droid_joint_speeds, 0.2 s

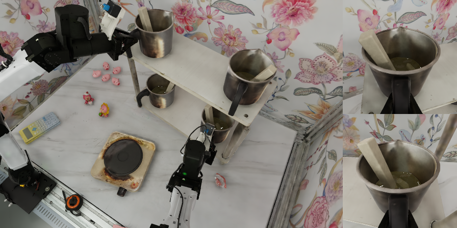R joints 15 87 40 26 12 4, 435 -229 158, 94 3 -35, 4 -100 2, 18. L joints -24 102 118 -34 -2 -1, 482 96 430, 88 -36 -31, -38 -92 0, 18. Camera 51 -301 880, 47 28 -84, 51 -86 0

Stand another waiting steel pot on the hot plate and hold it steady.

[-0.01, 0.01, 0.01, 0.01, -0.02, 0.02, 1.00, 0.00, 0.00, 0.00, 0.00, 0.00, 0.00, 1.00]
